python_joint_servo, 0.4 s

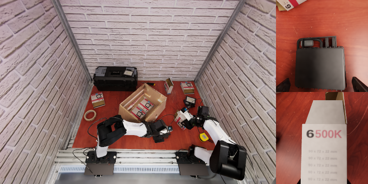R joints -14 65 33 -38 -22 -45, 236 -304 72, 39 27 -88, 56 -83 -1, 38. L joints -69 108 60 -6 -2 16, 165 -115 42, 24 -54 -81, -97 -15 -18, 92. Camera -128 71 893, 63 -1 -78, 0 -100 2
right.servo_j([-0.247, 1.139, 0.578, -0.666, -0.378, -0.793])
right.gripper.move(0.038)
left.servo_j([-1.200, 1.885, 1.046, -0.107, -0.042, 0.282])
left.gripper.move(0.092)

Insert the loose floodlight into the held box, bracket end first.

right.gripper.move(0.035)
left.servo_j([-1.197, 1.895, 1.047, -0.116, -0.049, 0.279])
left.gripper.move(0.093)
